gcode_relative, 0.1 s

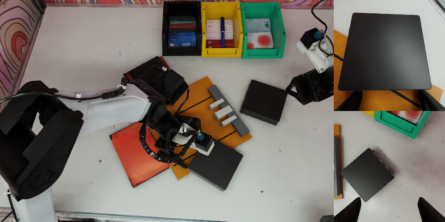R 359 -298 122, 43 22 -88, 44 -90 -1, 82. L 212 -21 20, -34 -55 -77, -86 50 2, 79. Camera 18 3 696, 42 6 -91, 2 -100 -5

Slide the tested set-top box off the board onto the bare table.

T2 G91 G1 X-7.2 Y-7.6 Z-0.1 A-0.9 B0.7 C2.7 S79.9
